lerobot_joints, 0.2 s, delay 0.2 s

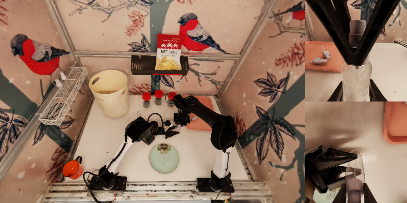R joints 28 115 97 -71 -1 34, 336 -121 116, -1 2 -100, -11 -99 -2, 25. L joints -37 148 66 85 49 -2, 336 -116 49, 6 -100 2, -100 -6 -1, 35. Camera -153 78 916, 66 -1 -75, 1 -100 3
{"right_j1.pos": 28.2, "right_j2.pos": 114.7, "right_j3.pos": 97.2, "right_j4.pos": -71.3, "right_j5.pos": -1.1, "right_j6.pos": 34.4, "right_grip.pos": 26, "left_j1.pos": -37.4, "left_j2.pos": 147.7, "left_j3.pos": 65.9, "left_j4.pos": 85.3, "left_j5.pos": 48.6, "left_j6.pos": -1.6, "left_grip.pos": 37}

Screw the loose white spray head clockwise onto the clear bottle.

{"right_j1.pos": 28.7, "right_j2.pos": 114.7, "right_j3.pos": 97.2, "right_j4.pos": -71.4, "right_j5.pos": -0.2, "right_j6.pos": 49.8, "right_grip.pos": 15, "left_j1.pos": -37.4, "left_j2.pos": 147.6, "left_j3.pos": 65.6, "left_j4.pos": 84.2, "left_j5.pos": 48.6, "left_j6.pos": -1.0, "left_grip.pos": 14}
